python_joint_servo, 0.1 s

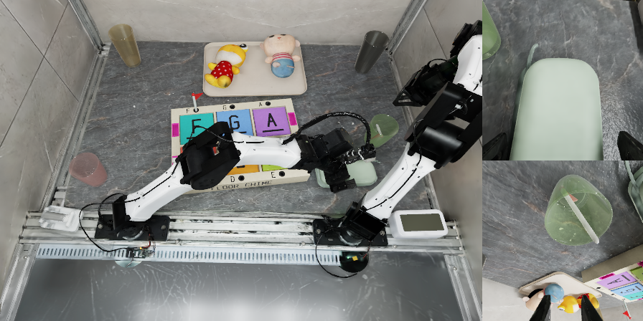R joints -31 111 106 -86 -22 94, 342 -443 187, 18 31 -93, -81 58 4, 27. L joints -72 143 112 -13 8 9, 177 -317 47, 8 -72 -69, -99 -12 0, 92. Camera -197 -1 840, 45 1 -89, 2 -100 1
right.servo_j([-0.550, 1.929, 1.856, -1.504, -0.376, 1.642])
right.gripper.move(0.027)
left.servo_j([-1.260, 2.497, 1.955, -0.232, 0.132, 0.149])
left.gripper.move(0.092)

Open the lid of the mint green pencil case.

left.servo_j([-1.259, 2.499, 1.930, -0.224, 0.138, 0.156])
